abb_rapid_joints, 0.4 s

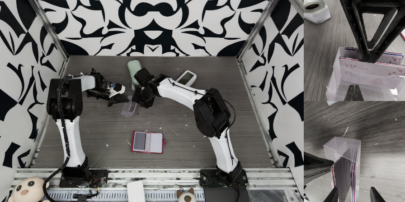R joints 44 126 102 -42 -13 61, 351 84 74, 12 44 -89, -23 -86 -46, 41. L joints 1 129 83 -49 65 99, 379 144 52, -7 -91 -42, -100 8 -1, 0. Camera -93 18 839, 51 -1 -86, 0 -100 1
T_ROB_R: MoveAbsJ [43.6,126.5,101.9,-41.8,-13.4,61.1], vmax, fine, tool0;
T_ROB_R: g_MoveTo 41.5;
T_ROB_L: MoveAbsJ [1.1,128.5,82.5,-49.0,64.8,98.6], vmax, fine, tool0;
T_ROB_L: g_MoveTo 0.0;

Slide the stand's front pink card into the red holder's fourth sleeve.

T_ROB_R: MoveAbsJ [43.3,126.1,104.2,-46.5,-13.0,61.0], vmax, fine, tool0;
T_ROB_R: g_MoveTo 40.1;
T_ROB_L: MoveAbsJ [1.0,130.3,82.2,-48.3,59.2,99.1], vmax, fine, tool0;
